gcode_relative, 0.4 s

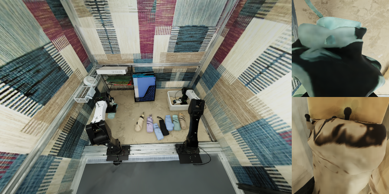R 444 -372 21, -9 0 -100, 100 1 -9, 70. L 309 379 155, 19 0 -98, 1 -100 0, 46. Camera -112 59 889, 63 -1 -78, -2 -100 -1

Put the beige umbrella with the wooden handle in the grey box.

T1 G91 G1 X6.9 Y-0.1 Z66.3 A-1.1 B-7.0 C0.0 S70.1
T2 G91 G1 X0.0 Y0.0 Z0.0 A0.0 B0.0 C0.0 S32.7
